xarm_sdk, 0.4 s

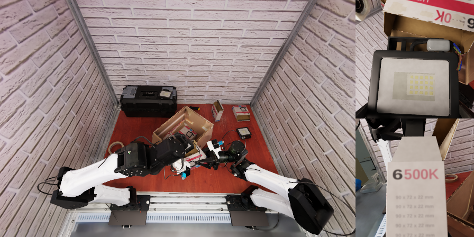R 153 -33 240, -7 100 0, 97 7 -22, 37. L 168 70 362, 73 -37 -57, -20 68 -70, 91. Camera -128 71 893, 63 -1 -78, 0 -100 2
right.set_servo_cartesian([153.4, -32.6, 239.7, -89.7, -77.5, 3.8])
right.set_gripper_position(341)
left.set_servo_cartesian([168.0, 70.0, 362.0, -129.1, 24.9, -136.0])
left.set_gripper_position(827)

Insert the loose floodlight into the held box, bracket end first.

right.set_servo_cartesian([153.5, -32.7, 239.5, -89.4, -77.5, 3.6])
right.set_gripper_position(321)
left.set_servo_cartesian([167.8, 63.1, 348.4, -129.2, 25.1, -136.0])
left.set_gripper_position(457)
